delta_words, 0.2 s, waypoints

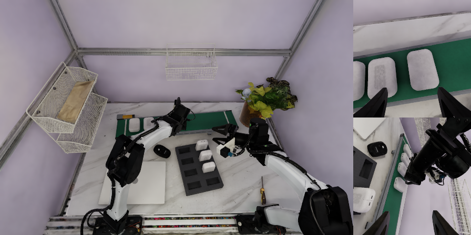R 185 659 446, -86 29 42, -16 -93 32, 57. L 2 749 596, -2 70 71, 100 9 -5, 66. Camera 887, 1 77 64, 100 -1 0

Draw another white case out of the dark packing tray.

R right 15 down 46 away 4 tipnear 21 cw 8 tipright 15 close 11 L right 5 up 49 near 30 tipaway 18 cw 18 tipleft 8 close 7
